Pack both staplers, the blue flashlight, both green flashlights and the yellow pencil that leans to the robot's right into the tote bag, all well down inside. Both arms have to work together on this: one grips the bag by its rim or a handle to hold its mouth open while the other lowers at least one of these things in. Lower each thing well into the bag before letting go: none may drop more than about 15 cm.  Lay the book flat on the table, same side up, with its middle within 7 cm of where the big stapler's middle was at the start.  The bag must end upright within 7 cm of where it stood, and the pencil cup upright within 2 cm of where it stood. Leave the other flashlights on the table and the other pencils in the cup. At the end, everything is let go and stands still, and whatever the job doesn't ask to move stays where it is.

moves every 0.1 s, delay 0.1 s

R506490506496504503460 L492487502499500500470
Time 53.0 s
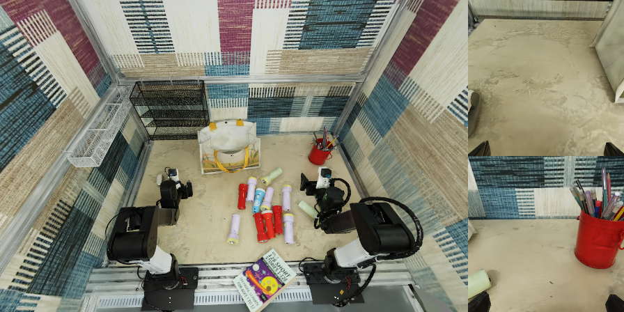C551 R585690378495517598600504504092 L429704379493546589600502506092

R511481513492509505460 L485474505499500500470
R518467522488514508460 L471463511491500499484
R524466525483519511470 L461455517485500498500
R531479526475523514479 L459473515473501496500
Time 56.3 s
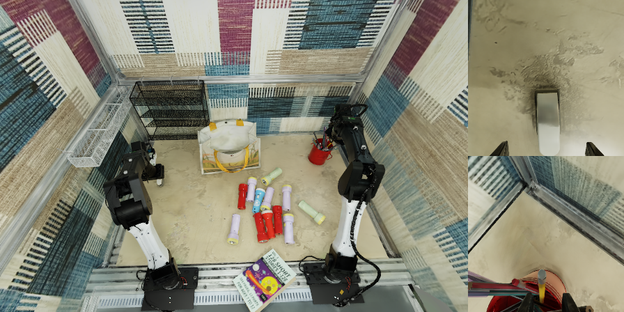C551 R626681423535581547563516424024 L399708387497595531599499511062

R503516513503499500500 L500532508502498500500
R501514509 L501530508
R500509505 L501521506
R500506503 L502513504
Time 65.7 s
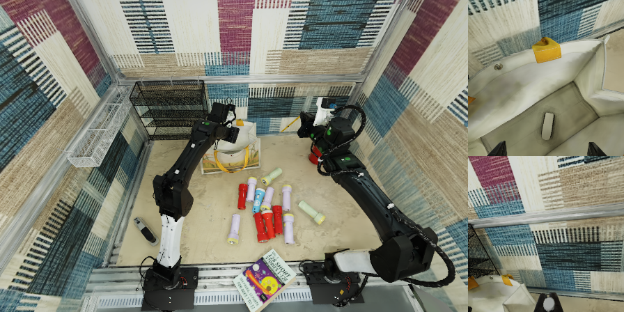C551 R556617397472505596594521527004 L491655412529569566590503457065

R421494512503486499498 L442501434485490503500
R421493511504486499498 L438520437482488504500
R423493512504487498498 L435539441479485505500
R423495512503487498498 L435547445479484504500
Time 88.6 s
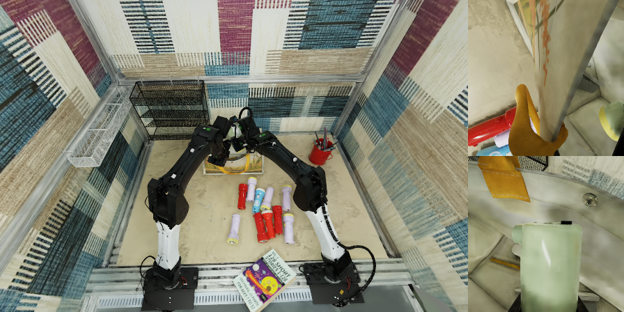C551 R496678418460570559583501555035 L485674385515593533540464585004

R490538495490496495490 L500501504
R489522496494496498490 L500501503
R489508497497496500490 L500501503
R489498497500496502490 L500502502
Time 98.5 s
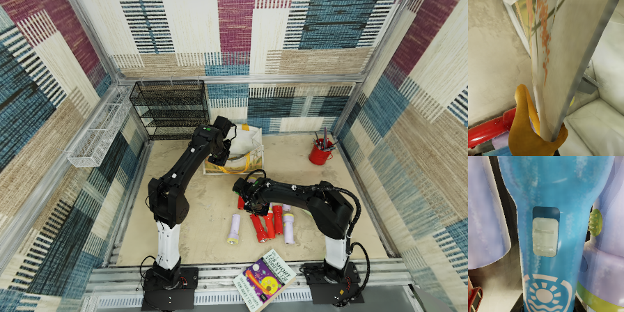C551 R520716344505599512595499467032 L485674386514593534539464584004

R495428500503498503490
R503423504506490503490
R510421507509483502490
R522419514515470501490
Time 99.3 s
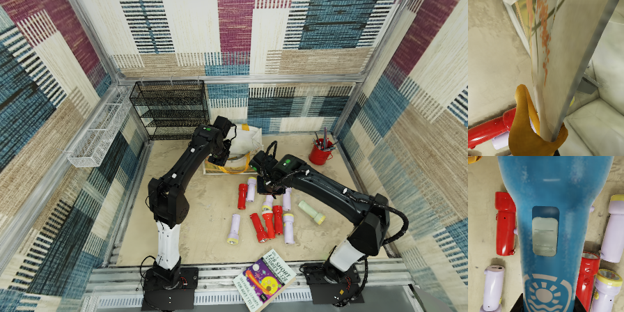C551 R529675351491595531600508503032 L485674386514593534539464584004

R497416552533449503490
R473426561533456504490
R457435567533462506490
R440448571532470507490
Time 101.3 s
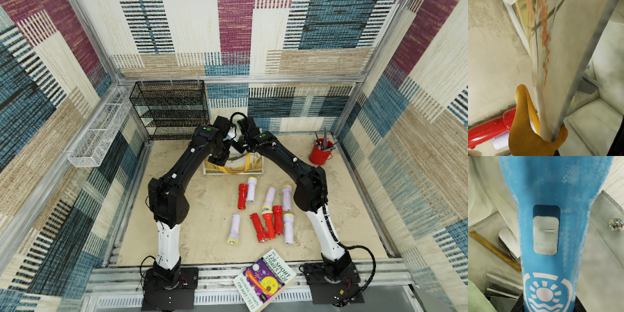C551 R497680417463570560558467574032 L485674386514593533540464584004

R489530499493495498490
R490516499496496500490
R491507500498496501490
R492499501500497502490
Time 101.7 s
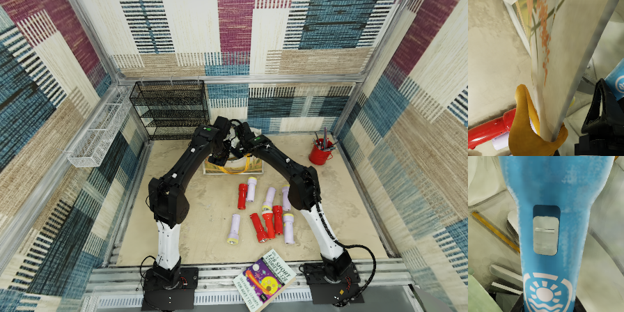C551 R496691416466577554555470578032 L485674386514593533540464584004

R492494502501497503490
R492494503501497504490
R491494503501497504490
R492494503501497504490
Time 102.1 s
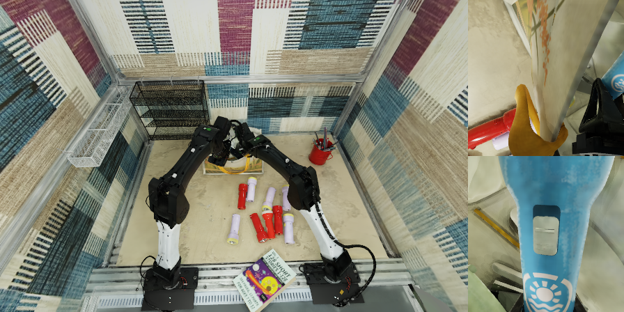C551 R495691416465578553554471579032 L485674386514593533540464584004

R494496502501498503490
R496497501
R498498502
R498498502
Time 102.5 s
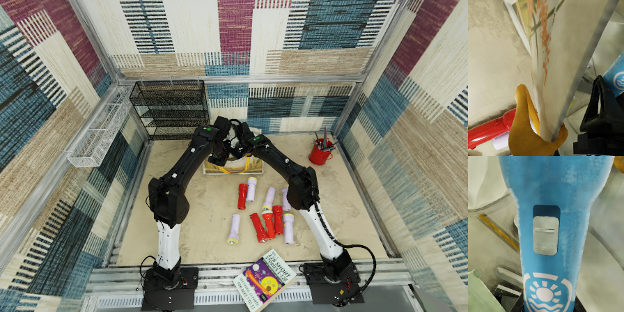C551 R494691416463577552554472580032 L485674386514593533540464584004

R499498502
R499497502
R500497502
R500498502
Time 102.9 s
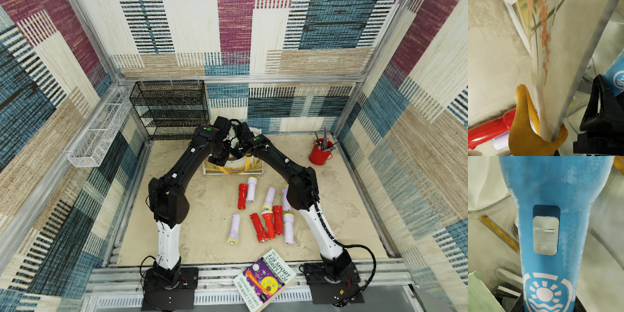C551 R493691416462577552553472580032 L485674386514593533540464584004

R500498502
hold
hold
hold
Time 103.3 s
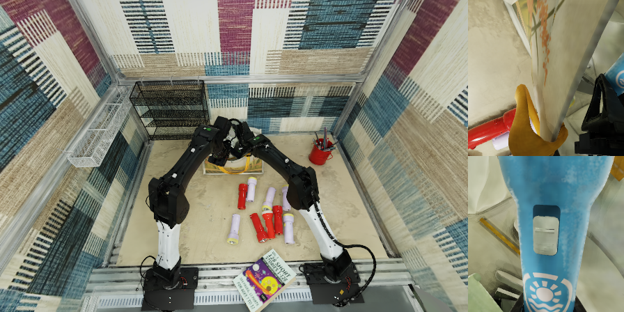C551 R493690416462576553553472580032 L485674386514593533540464584004

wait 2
R501501500500500499529
R501501500500500499529
R501501500500500499526
R502503499
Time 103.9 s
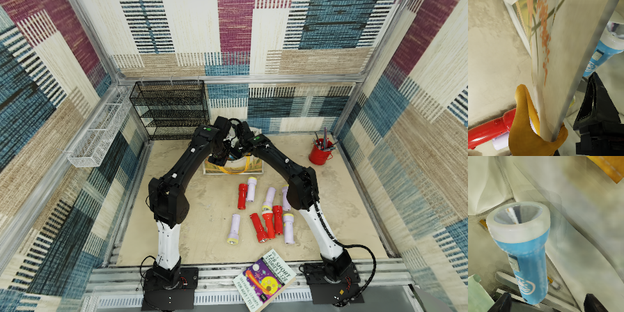C551 R493689417462576553554472579059 L485674386514593533540464584004

R501503499
R500503498
R500503498
R501487497499504505500
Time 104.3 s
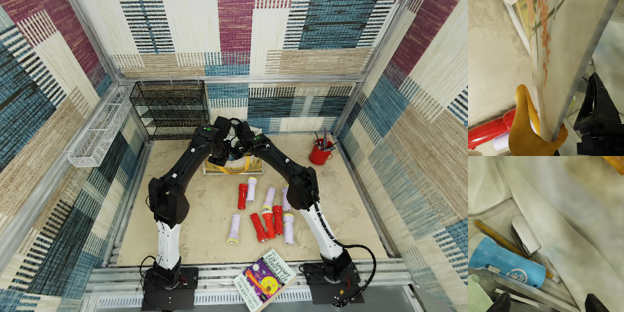C551 R493689417462576553554471579060 L485674386514593533540464584004

R502471495498508511500
R503449493498514519500
R505424492498519526500
R508402489500521530500
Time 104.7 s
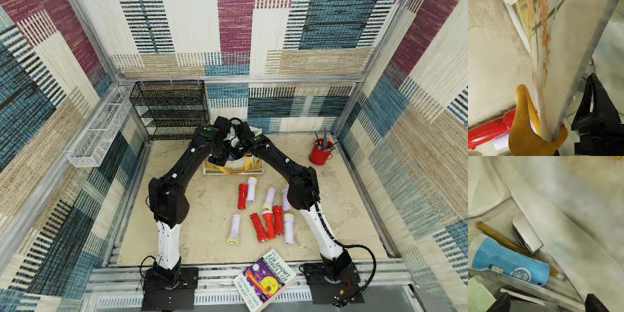C551 R494688416461576553561478576060 L485674386514593533540464584004

R511393486501522532500
R526407471498519524500
R539428457493515515500
R552451446489511505500
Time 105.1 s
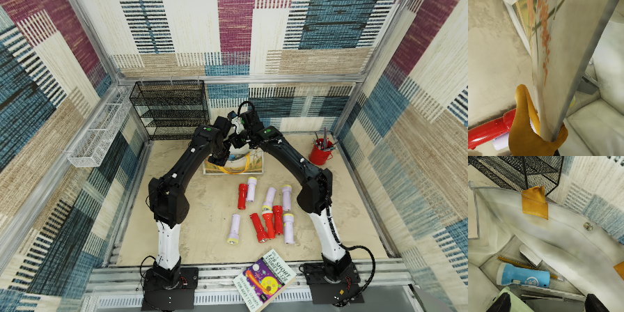C551 R497662412455565561578495563060 L485674386514593533540464584004

R559465441488509500500
R566484439485509496500
R570498440484509494500
R572511445483511493500
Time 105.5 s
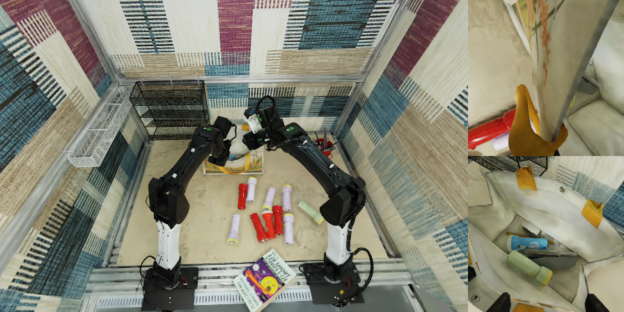C551 R514652396460571558583501556060 L485674386514593533540464584004

R573522449482512492500
R571528450482512492500
R570530450482511492500
R567531448483507491500
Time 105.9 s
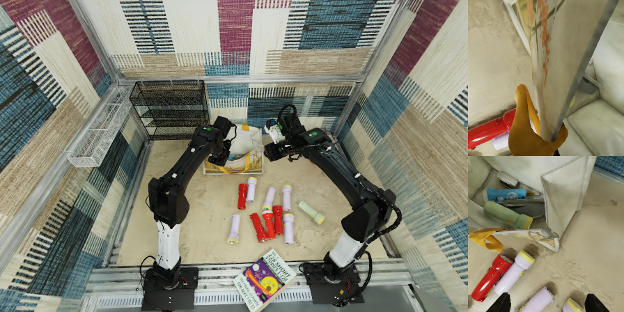C551 R537659382473584548589503545060 L485674386514593533540464584004

R564532447483503491500
R558536445482496490500
R553541443481490490500
R547545442479485490500
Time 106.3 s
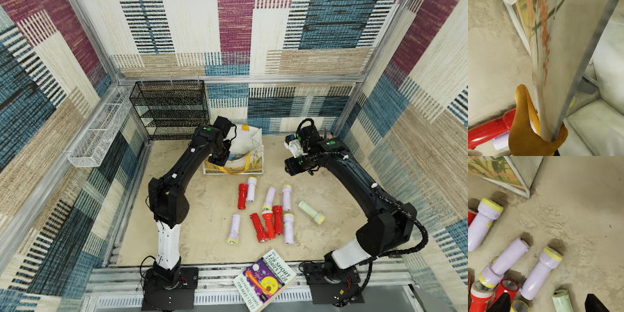C551 R559671368486593533592500539060 L485674386514593533540464584004

R543547440479481490500
R540546441479479491500
R539545442479477491500
R532535451483480493500
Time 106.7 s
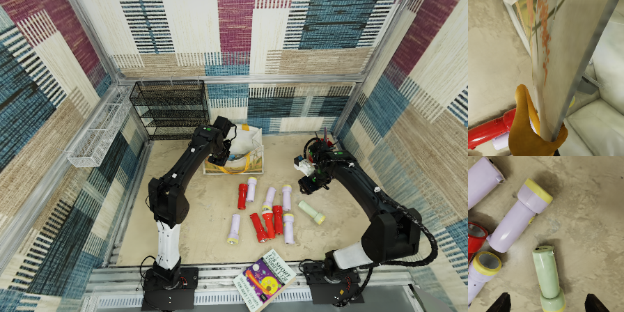C551 R574688352494599510586500551060 L485674386514593533540464584004

R525527459486483494500
R514512473493487496500
R507503482496492498500
R503497488499495499500
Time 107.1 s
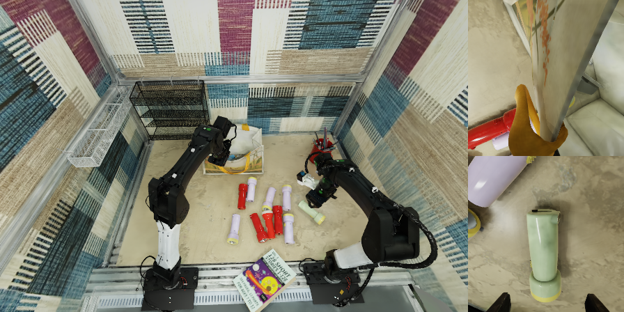C551 R582697343499600496578503562060 L485674386514593533540464584004

R502496489
R502497488
R502497488
R502498489
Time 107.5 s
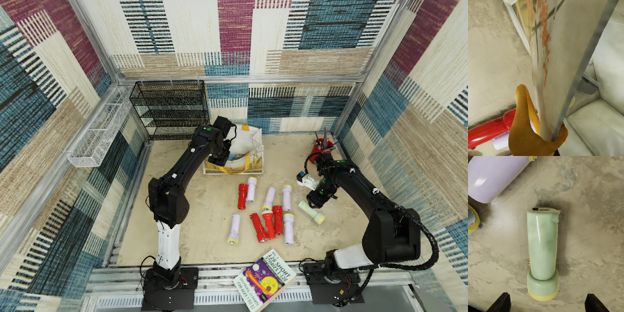C551 R582697343500600497576502565060 L485674386514593533540464584004

R501499491
R500501493
R500501496
R500501498
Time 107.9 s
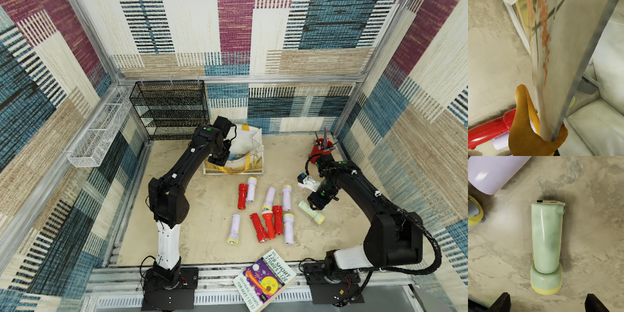C551 R582697340500600496576503565060 L485674386514593533540464584004

hold
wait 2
R501512499
R501524498
R501532499
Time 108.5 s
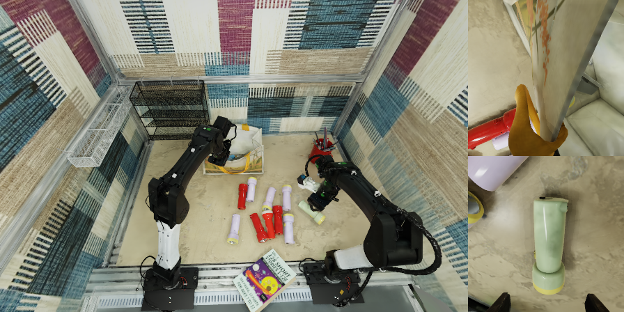C551 R582699339500600494576504565060 L485674386514593533540464584004

R501533505
R501532511504501501500
R500533512504501501500
R500533512504501501500
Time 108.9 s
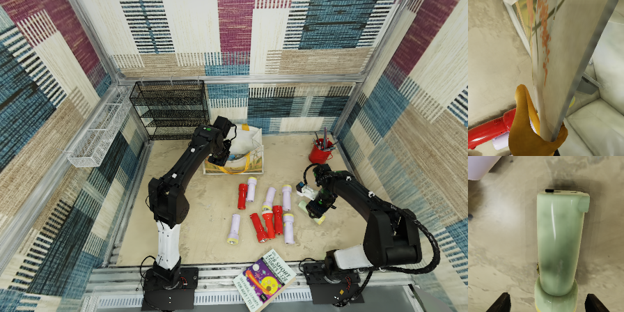C551 R583709336500600492577505564060 L485674386514593533540464584004

R499530512504500501500
R499520512504500501500
R498511512504500501500
R498505510503500501500
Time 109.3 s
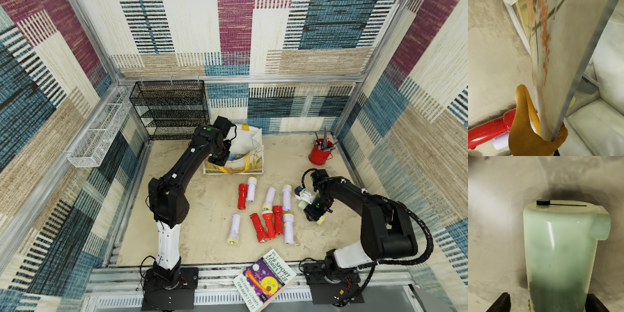C551 R583717337500600493577504564060 L485674386514593533540464584004

R499503507
R499503505
R499503504
R499502503
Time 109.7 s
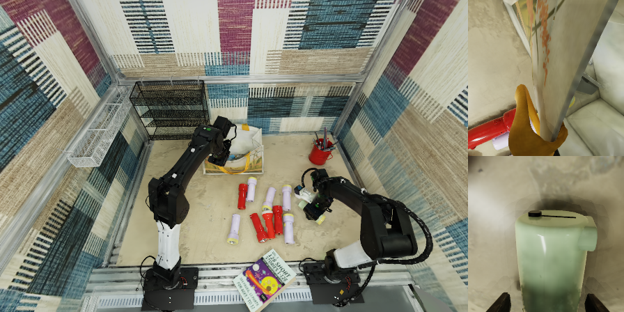C551 R583717338500600495577503564060 L485674386514593533540464584004

R499501503
R499500502
hold
hold
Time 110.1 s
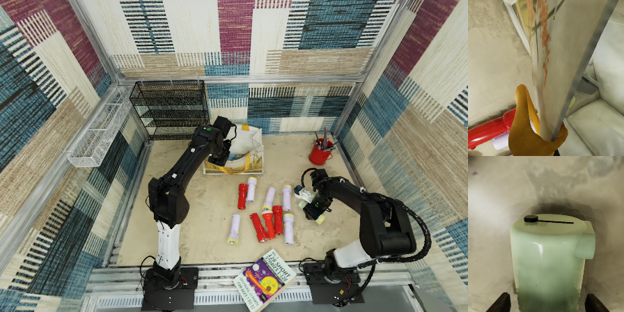C551 R583718339500600495577503564060 L485674386514593533540464584004

hold
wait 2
R499499501500500500460
R500499501500500500460
R500499501500500500460
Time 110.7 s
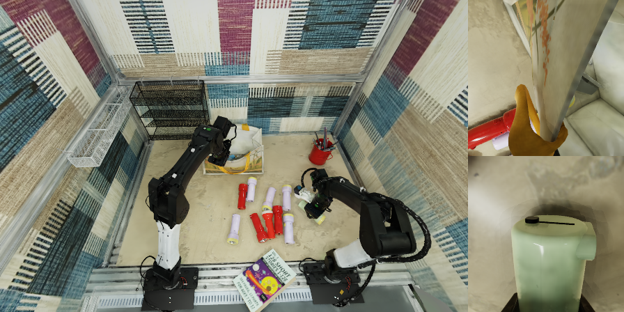C551 R583718339499600495577504564038 L485674386514593533540464584004

R500499501500500500467
R500499501500500500467
R500499501500500500467
hold
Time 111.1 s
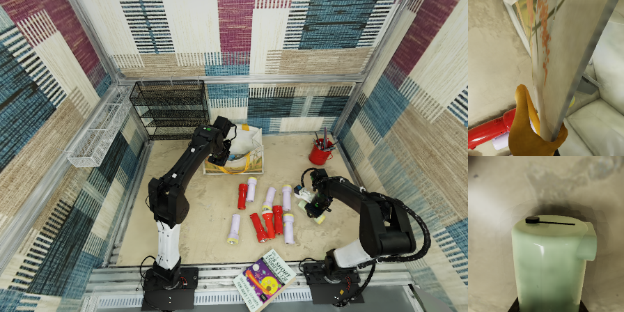C551 R583718339499600495577504564034 L485674386514593533540464584004

hold
R500483499
R500467499
R500450499
R499439497
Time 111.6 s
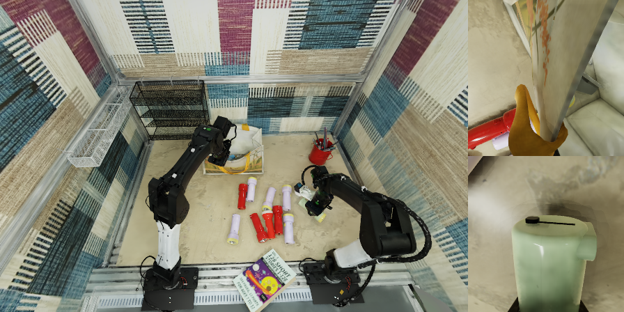C551 R583713340499600495577504564034 L485674386514593533540464584004

R495437497502502501490
R490438497502504503490
R478438507507508507490
R468437517513512511490
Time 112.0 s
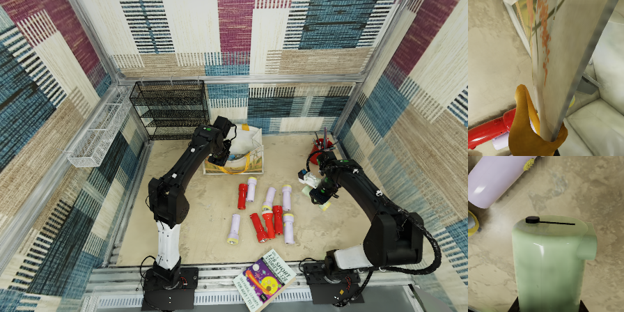C551 R582692345498600502578500563034 L485674386514593533540464584004

R459436527518515514490
R456435532521517515490
R455435537522518516490
R454435541523519517490
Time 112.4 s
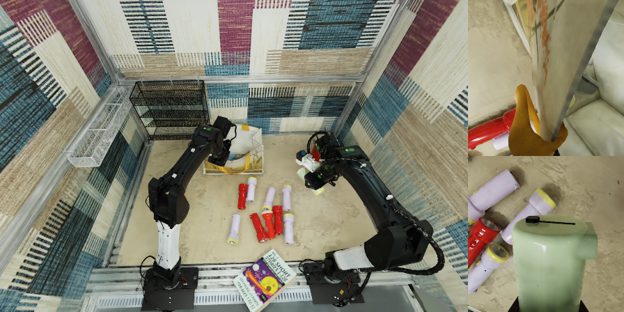C551 R570672355488597522584498554034 L485674386514593533540464584004

R450442547523516518490
R446447553523514517490
R440455557523510516490
R436458561524507515490
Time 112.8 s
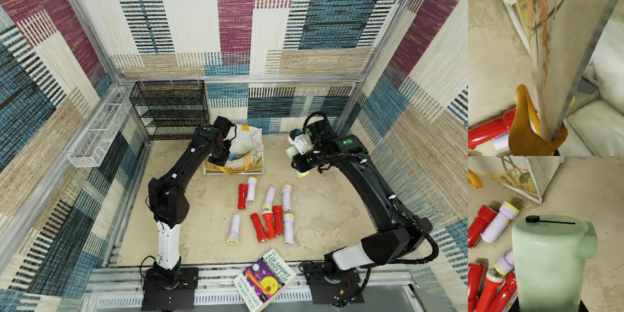C551 R553655367476588542589502546034 L485674386514593533540464584004

R433463562525503515490
R431464564526500515490
R429463564527498515490
R427460564528496515490
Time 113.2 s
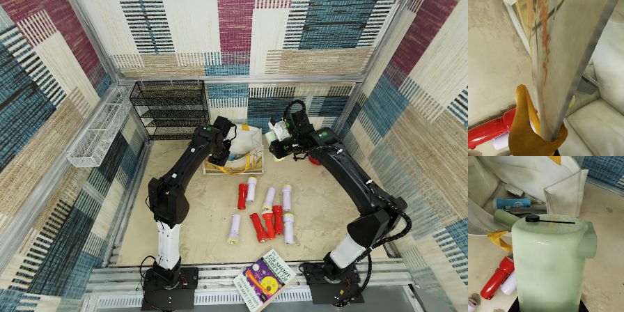C551 R532649383466577554588505548034 L485674386514593533540464584004

R425457563529495516490
R425455561529495516490
R430466557526495514490
R435477553522495512490
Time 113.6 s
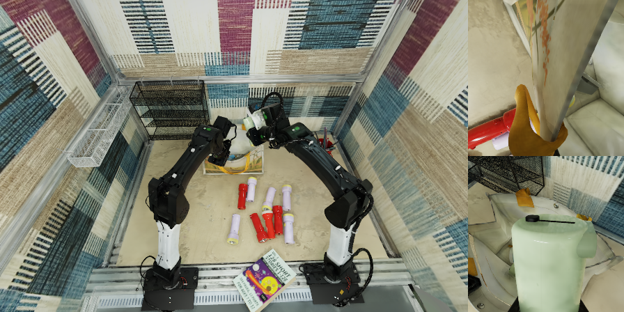C551 R510645401454561564583504555034 L485674386514593533540464584004

R452501543515497508490
R466520534509499504490
R478534524503500501490
R482538520501500499490
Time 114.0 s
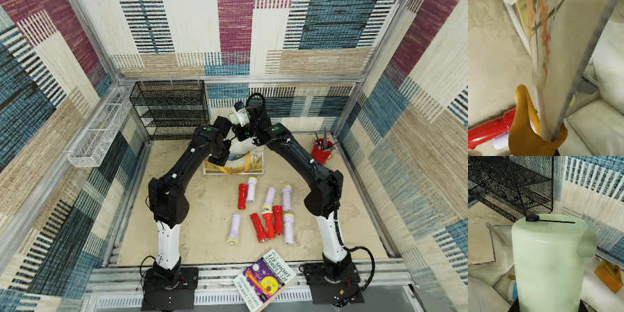C551 R497652414450555567581503558034 L485674386514593533540464584004

R485542514498501497490
R488545510495500495490
R490546506493500494490
R492546502491500493490
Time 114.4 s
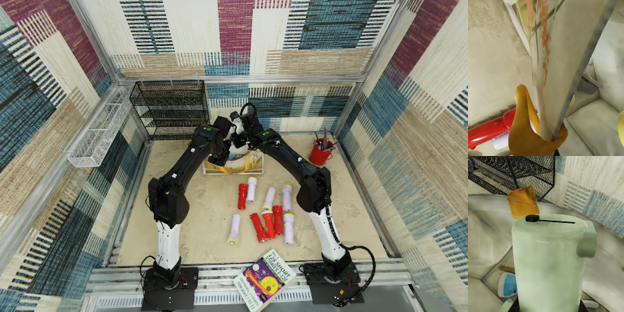C551 R495671417454565561581503558034 L485674386514593533540464584004

R493540500492500493490
R494537499492500493490
R494521499496500496490
R494508499
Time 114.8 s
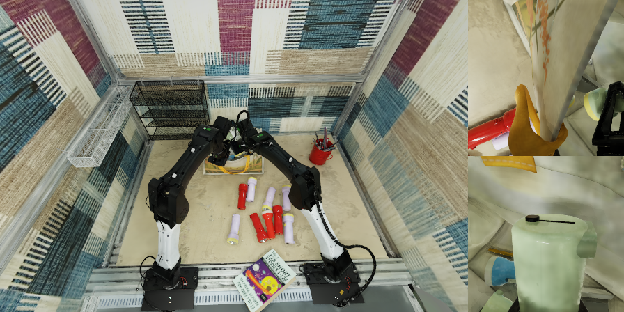C551 R495686416460575552581503558034 L485674386514593533540464584004

R494497499
R492492502504500502490
R492491502505500502490
R492491503505500502490
R492492503504500502490
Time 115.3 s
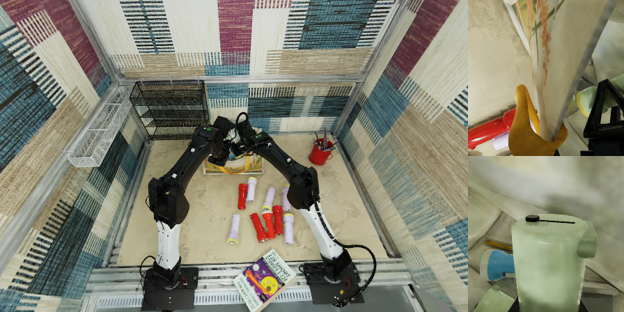C551 R495689415461578549581503558034 L485674386514593533540464584004

R494491503504501502490
R497492503503501501490
R500493504503501501490
R502495503
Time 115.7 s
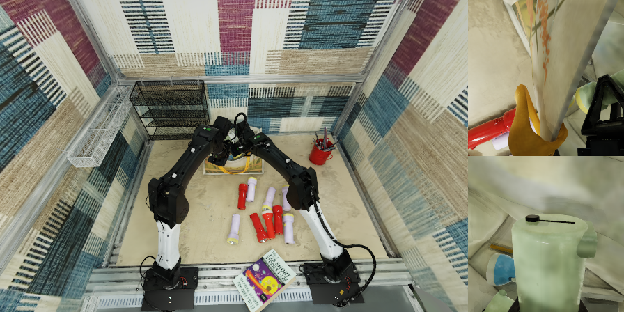C551 R493688415460576551581503559034 L485674386514593533540464584004

R502496502
R502497501
R502497500
R502497499
